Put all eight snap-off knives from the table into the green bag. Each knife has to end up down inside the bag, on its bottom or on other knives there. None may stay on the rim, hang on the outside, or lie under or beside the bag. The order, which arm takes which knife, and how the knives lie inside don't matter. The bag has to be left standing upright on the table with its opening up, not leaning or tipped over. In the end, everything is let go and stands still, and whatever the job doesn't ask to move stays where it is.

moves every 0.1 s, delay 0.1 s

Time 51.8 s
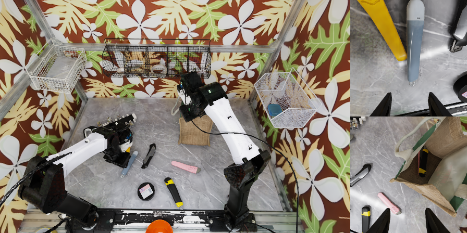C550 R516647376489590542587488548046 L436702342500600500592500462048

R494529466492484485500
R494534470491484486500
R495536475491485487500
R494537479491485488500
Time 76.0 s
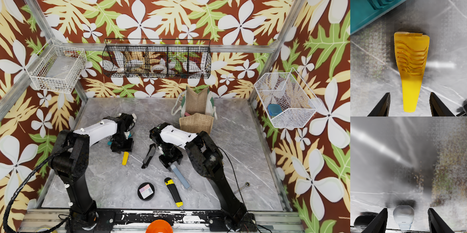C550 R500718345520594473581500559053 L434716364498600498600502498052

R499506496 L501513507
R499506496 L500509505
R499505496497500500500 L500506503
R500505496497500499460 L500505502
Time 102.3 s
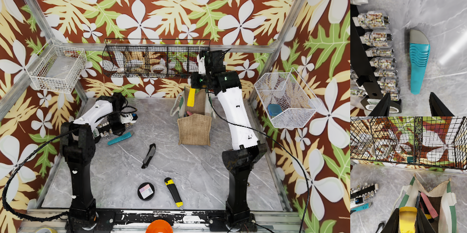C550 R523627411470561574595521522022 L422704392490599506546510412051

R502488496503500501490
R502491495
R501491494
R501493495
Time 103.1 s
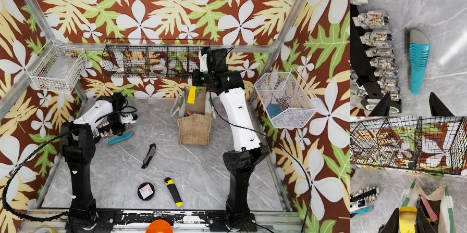C550 R524622410469557576595521522022 L422704392490599506546510412051

R499504501
R499504501
R500504501
R500504501
R500504501
R500504501
R500519505496502498505
R500534510492504497500
R500539511491504496500
R500546512490505496500
R500554512488505495500
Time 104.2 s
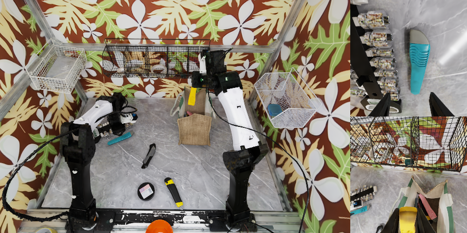C550 R524627411472561575596520519022 L422704392490599506546510412051

R500554512488505495500
R500553511489502494500
R499554509489499494500
R499552507490498494500
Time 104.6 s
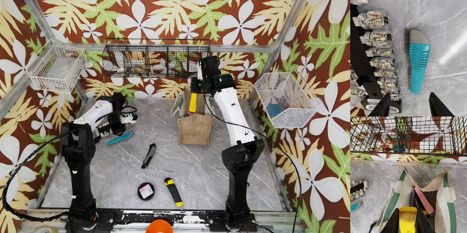C550 R526641413478570568598518513022 L422704392490599506546510412051

R498553507492494493500
R496555506493489493500
R496552506494488494500
R495547509498485495500
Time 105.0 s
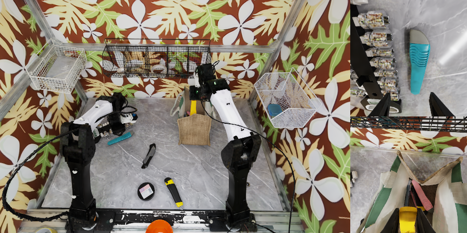C550 R525655414480578560598513517022 L422704392490599506546510412051

R494545513501482496500
R491548515504479497500
R489549516507477497500
R488546515509477498500
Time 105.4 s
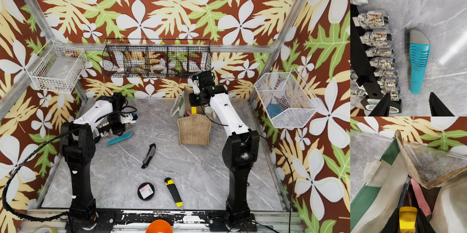C550 R525666416475579556595509529022 L422704392490599506546510412051

R487540514510478498500
R488531513511480499500
R489527511510482500500
R491520507507487500514
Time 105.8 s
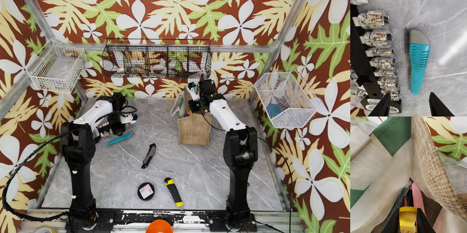C550 R523679419466576556587503549022 L422704392490599506546510412051

R493515504504491501512
R494512502502494501507
R495513499499496501500
R499504495493504500500
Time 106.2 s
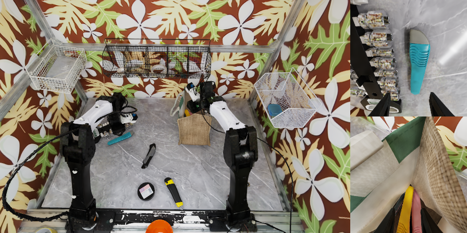C550 R522679421462572559583499555034 L422704392490599506546510412051

R502494491487510500500
R505481487483517500500
R508470484481521500500
R508469473480523498500
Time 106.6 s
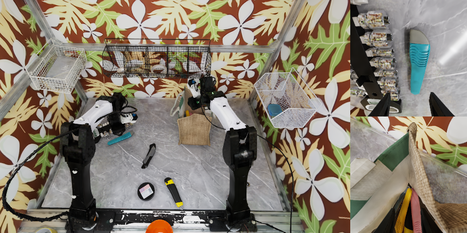C550 R524672422466574558588503547033 L422704392490599506546510412051

R506473463478523497500
R504480451479520495509
R502482445481517493509
R500488443484513492508
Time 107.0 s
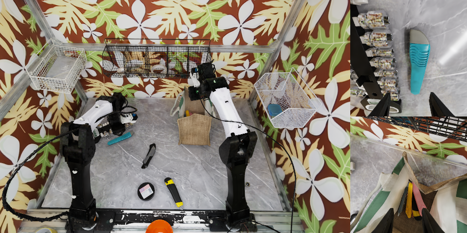C550 R524655415477579556595507529039 L422704392490599506546510412051

R498485444488509492500
R497485446491506492500
R498477447495504493500
R497472447499502494506
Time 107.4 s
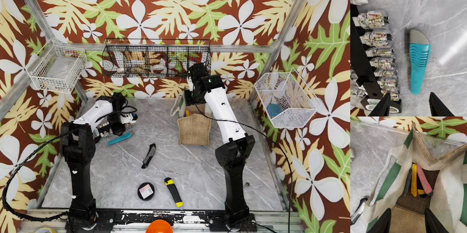C550 R521654404485587548597505523044 L422704392490599506546510412051

R496472448500501494506
R495483447499500494506
R494494449497500493500
R495507450494500493500
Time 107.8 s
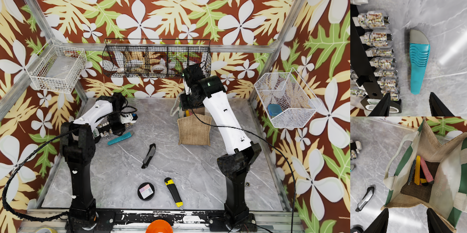C550 R516646388488587548597500525051 L422704392490599506546510412051

R495509453494500493500
R495513455494499493505
R495515457494499493505
R495519459493499494505
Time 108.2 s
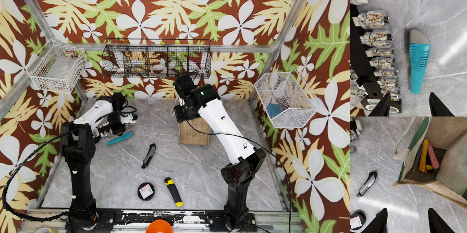C550 R512650375491591541596496529054 L422704392490599506546510412051

R495521462492499494500
R496524464492499494500
R495526465492499495500
R495527466492499495506
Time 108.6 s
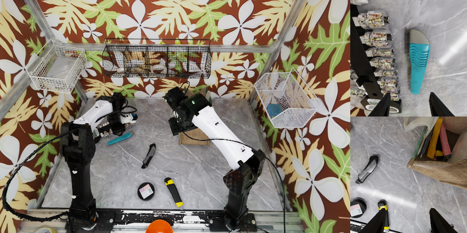C550 R508659364495595531594494533058 L422704392490599506546510412051

R494525467492499496506
R492525469492498497500
R492527468491498497500
R492528468490498497500
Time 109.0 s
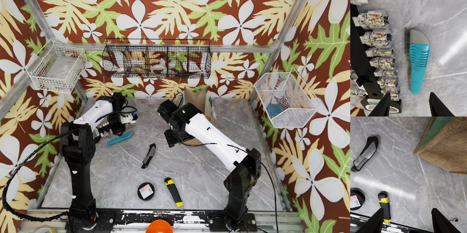C550 R505670355499598522593492537063 L422704392490599506546510412051

R492528467490498498500
R492530467490498498500
R492532467489498497500
R491532468489498497500
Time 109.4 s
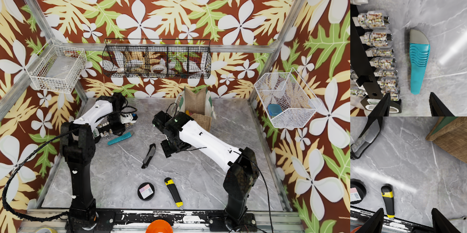C550 R501679347501599512591494541063 L422704392490599506546510412051

R491533469488498496500
R492538468487498495500
R493540468486498494500
R497530474489499495500
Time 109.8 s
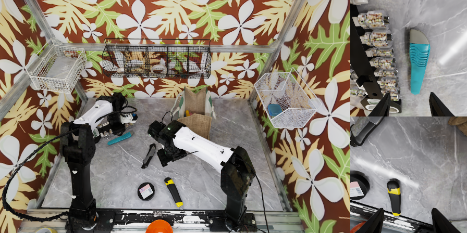C550 R497689340501600503590498544063 L422704392490599506546510412051

R498525477491499496500
R500521479492499496500
R501522478492499495500
R501522478491499494500
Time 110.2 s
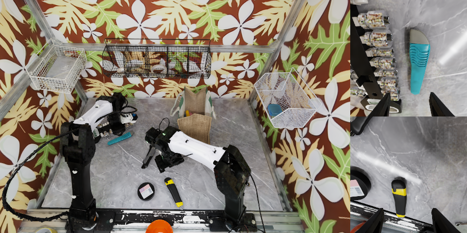C550 R494695336502600497589500546063 L422704392490599506546510412051

R504517482493499494500
R505514483493500495500
R506513484494500495500
R507513483494500494500
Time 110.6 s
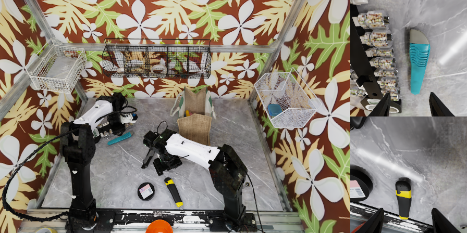C550 R492699333501600493589502546063 L422704392490599506546510412051

R507514482494499494500
R507515482493499494500
R507514483493499494500
R508512485494499494500
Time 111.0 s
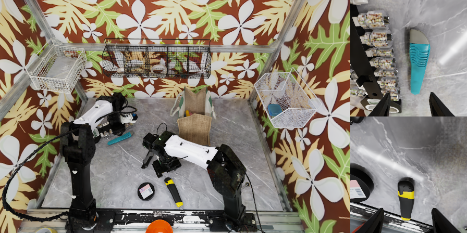C550 R491701332501600491588503547063 L422704392490599506546510412051

R509509486495500494500
R509507486496500494500
R510507487496500494500
R510507487496499494500
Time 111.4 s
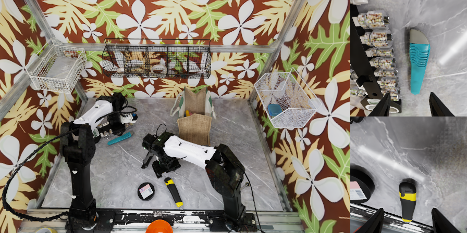C550 R491702331501599490588504547063 L422704392490599506546510412051

R510506487496499493500
R509505489496500494500
R508503492497500495500
R506501496498500497500
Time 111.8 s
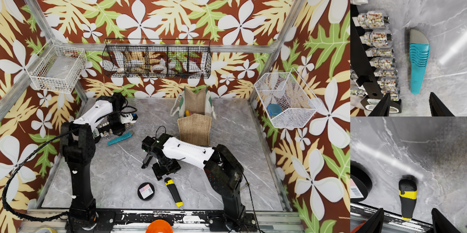C550 R492704329504599488588502547063 L422704392490599506546510412051

R504500498
hold
hold
hold
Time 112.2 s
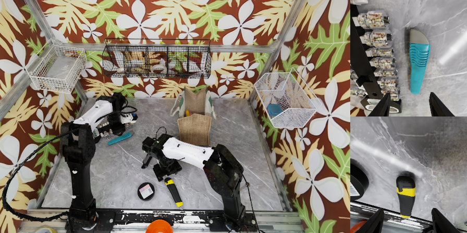C550 R493704328506599486588501547063 L422704392490599506546510412051

hold
R500512498493499496500
R500524496486499492500
R499532496484498491500
R498531497485498494500
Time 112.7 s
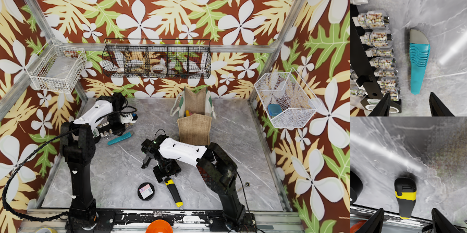C550 R493710326514597478588499548063 L422704392490599506546510412051

R498521499491499498500 L502513497497501495500
R496513502496499501500 L504527493494502490500
R495507504499499503500 L504536492493503489500
R494506505501499504500 L505541494493503489500
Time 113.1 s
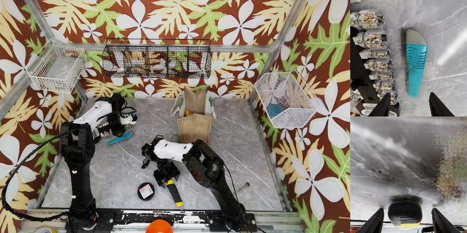C550 R494719324520593468587498549063 L421707390494600503546506412051

R495505505501500504500 L506534499497503492500
R495505505501500504500 L507526502500502495500
R495505505501500504500 L506517503501502497500
R495505505501500503500 L505513504
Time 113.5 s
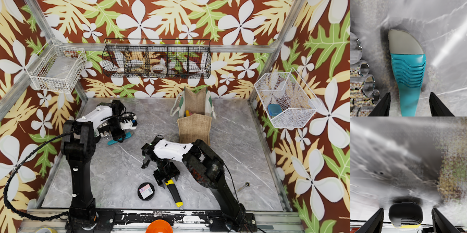C550 R494719325519593468587499549063 L422717388499600498546498411051

R495505505501500503500 L504511503
R495504505502500503500 L504509501
R495505504502500503460 L503507500
R496505504502500502460 L503505499
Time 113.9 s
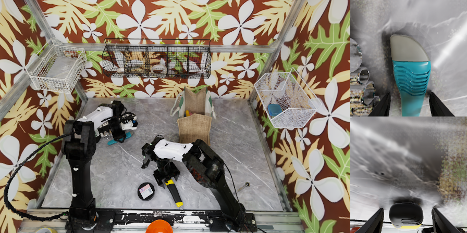C550 R494719324518593467587501549054 L422719389500600499545499411051

R500504505502500500460 L503505499
R501502504502500500463 L503506498
R501502504502500500463 L503505498
R501501504502500500463 L502504498
